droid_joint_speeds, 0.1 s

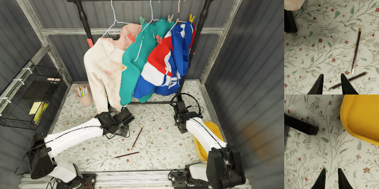R joints 10 75 49 -45 17 80, 277 -302 98, 35 -23 -91, -90 -34 -27, 21. L joints -55 88 73 -59 -18 -35, 233 67 148, 39 -3 -92, -27 -96 -9, 28. Camera -125 -58 889, 64 0 -77, -2 -100 -1

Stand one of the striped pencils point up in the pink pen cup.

[0.00, 0.00, 0.00, 0.00, 0.00, 0.00, 0.76, -0.02, 0.52, 0.30, 0.15, 0.18, 0.09, 0.69]
